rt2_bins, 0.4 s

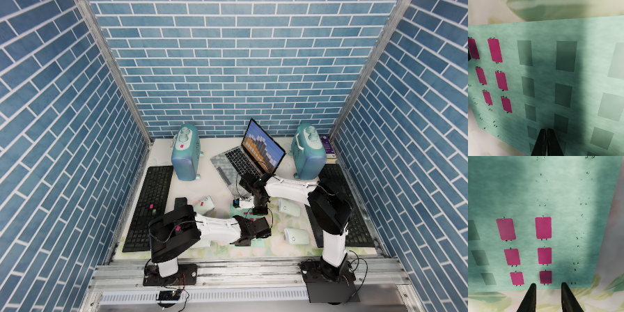R 251 -57 28, 2 0 -100, 100 -4 2, 24. L 167 20 15, 43 -4 -90, -90 1 -43, 0. Camera -129 64 884, 64 -1 -77, -2 -100 0

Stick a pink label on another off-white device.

0 128 128 121 128 128 128 187 128 128 128 128 128 128 255
